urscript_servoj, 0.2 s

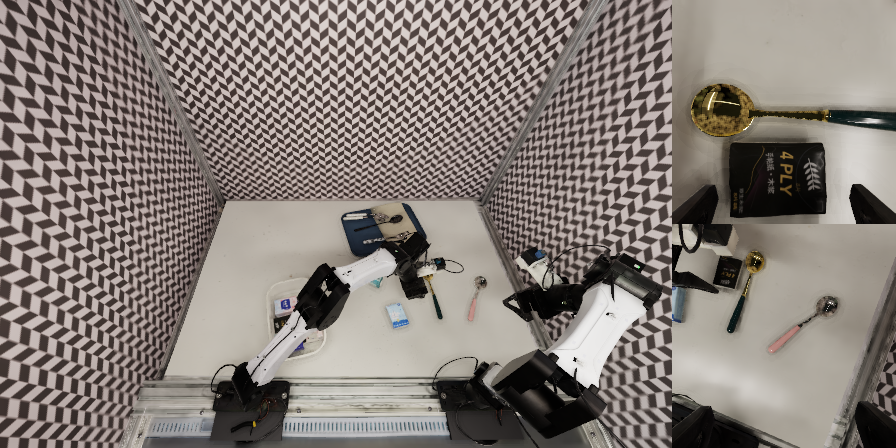R joints -51 67 75 -89 -29 -71, 183 -395 233, 44 20 -88, 38 -92 -2, 89. L joints -53 145 126 -45 16 25, 319 -199 35, 3 -51 -86, -99 -13 4, 82. Camera -113 69 885, 63 0 -77, 0 -100 -1
servoj([-0.8823, 1.1768, 1.3015, -1.5481, -0.5006, -1.2318]) # right
rq_move(0) # right
servoj([-0.9236, 2.5369, 2.2061, -0.7788, 0.2739, 0.4432]) # left
rq_move(18) # left

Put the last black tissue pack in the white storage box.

servoj([-0.9278, 2.5570, 2.1773, -0.7230, 0.2477, 0.4517]) # left
